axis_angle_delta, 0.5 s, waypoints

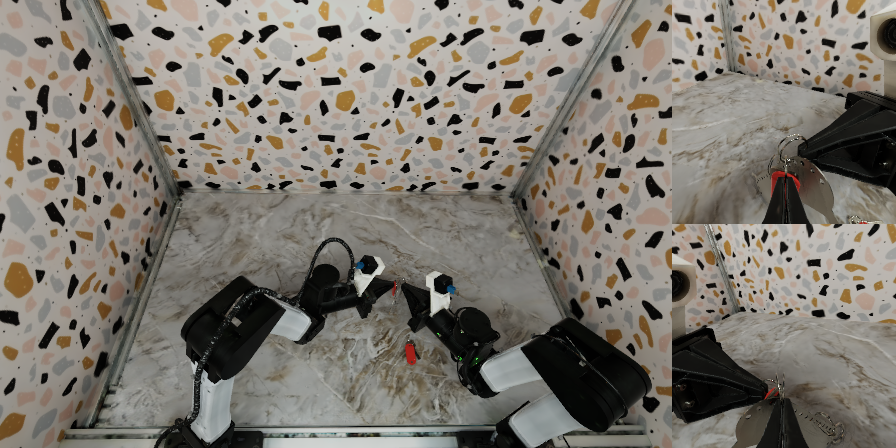R 308 -113 133, 82 58 -6, 56 -81 -18, 2. L 319 -73 129, 32 -94 -12, -94 -34 11, 2. Camera -115 75 875, 64 -2 -77, -1 -100 2

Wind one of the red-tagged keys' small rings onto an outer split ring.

right position: -0.2 -0.1 -0.5; rotation: -0.57 0.81 0.16 15.5; gripper: 0.1
left position: 0.0 0.1 -0.1; rotation: 0.33 0.19 0.92 1.1; gripper: 0.0
